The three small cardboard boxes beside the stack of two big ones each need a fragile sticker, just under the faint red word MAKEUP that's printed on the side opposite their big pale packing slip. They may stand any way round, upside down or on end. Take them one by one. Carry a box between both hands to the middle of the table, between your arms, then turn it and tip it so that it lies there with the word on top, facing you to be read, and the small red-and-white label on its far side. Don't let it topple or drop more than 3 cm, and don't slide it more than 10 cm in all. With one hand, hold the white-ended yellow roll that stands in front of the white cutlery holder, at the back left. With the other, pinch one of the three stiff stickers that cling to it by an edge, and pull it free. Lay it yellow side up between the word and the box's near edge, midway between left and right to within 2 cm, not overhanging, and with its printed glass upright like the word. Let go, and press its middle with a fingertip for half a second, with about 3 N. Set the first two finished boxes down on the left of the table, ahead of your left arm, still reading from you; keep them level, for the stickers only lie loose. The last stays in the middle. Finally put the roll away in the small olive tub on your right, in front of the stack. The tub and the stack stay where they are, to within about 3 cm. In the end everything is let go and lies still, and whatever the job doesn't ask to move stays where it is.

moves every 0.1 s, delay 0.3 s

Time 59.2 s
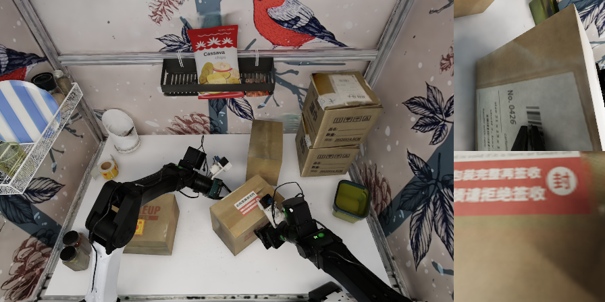C550 R530703340454573551577505563076 L505700364589543486530421447000

R514501474499497503500 L484505519499500501500
R509504479498497502500 L488501515
R503508482496497501500 L493500505
R499511484495496500500 L499502497
R499512486495497500500 L502502496
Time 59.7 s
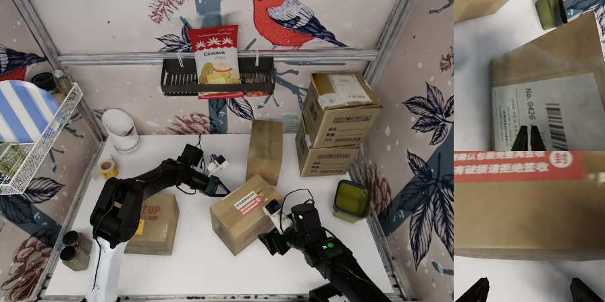C550 R534701335450569552576506565076 L500702370589544486531421448000

R499511487496497500500 L503502496
R499511488496497500500 L503502497
R499508490497497500500 L502502498
R498502494 L501502499
R498499498
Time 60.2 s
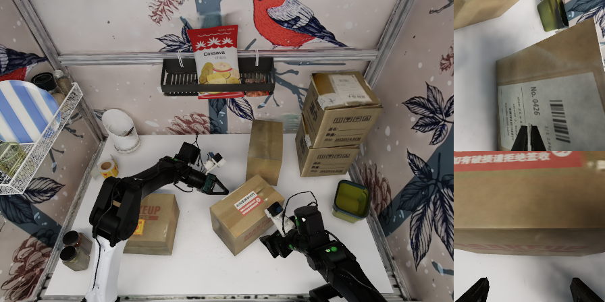C550 R534703333449571550575508565076 L499702370589544486531421448000

R499499499
hold
hold
hold
hold
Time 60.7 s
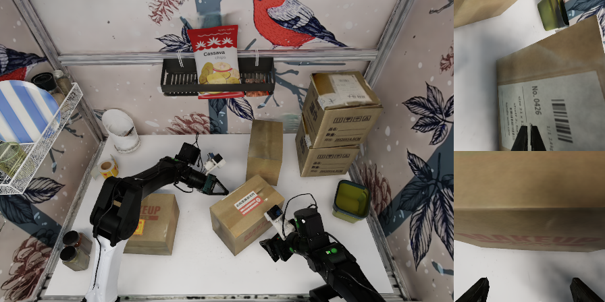C550 R534704331448571548574509567076 L499703370588544485531421448000

R503499494496498501460 L489498499510500507500
R507497487492495501460 L477498499520500515500
R511493487489496504460 L460485492530499523500
R513487491489497506463 L447468485537498527500
R514483497488499509472 L441454480542498529500
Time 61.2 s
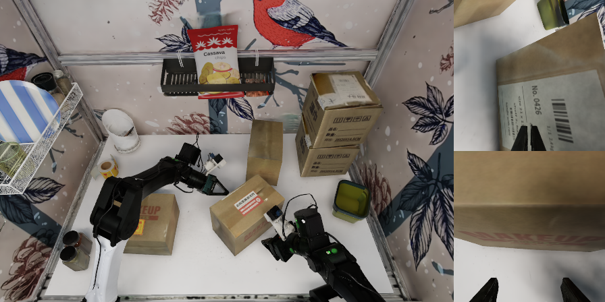C550 R535705329447572545573512567037 L498704369587548486533424444000

R516485500485501510495 L438454479544497530500
R518486505483503512500 L441469477544494531500
R518486509482505514500 L444484476543491531500
R519487514482507516500 L457493479545490529540
R519488518481509517500 L465492487548489525540
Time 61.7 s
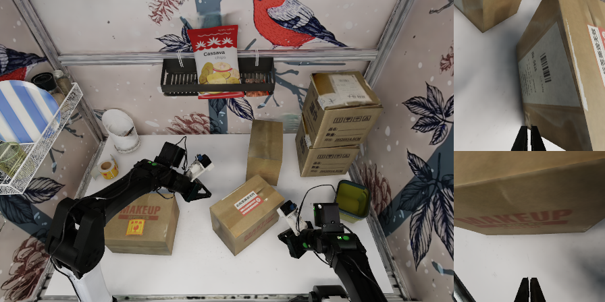C550 R544701330444575535576529559000 L480689358569571515550469419000

R518489523481510517500 L476490493551488520540
R517490526481511517500 L484487496552488516538
R515493531481512518500 L495486496552488512531
R514494534481513518500 L501484496551488509513
R508497538480513519500 L507486493548489507500
